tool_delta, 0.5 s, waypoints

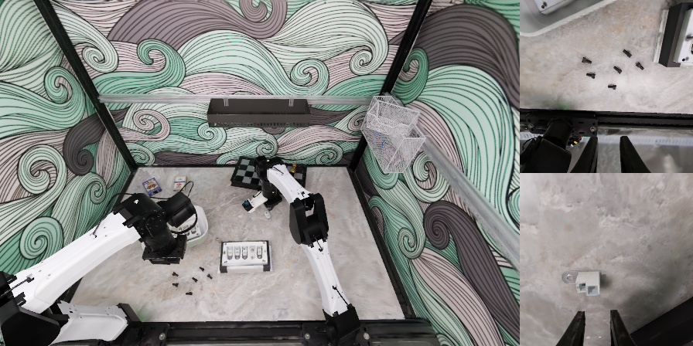R 45 800 574, 2 100 2, -50 -1 87, 23. L -243 654 278, -1 100 0, 100 1 4, 20. Camera 854, 1 72 69, 100 -1 0

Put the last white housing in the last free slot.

R511497506502503495499 L500500500500500500499
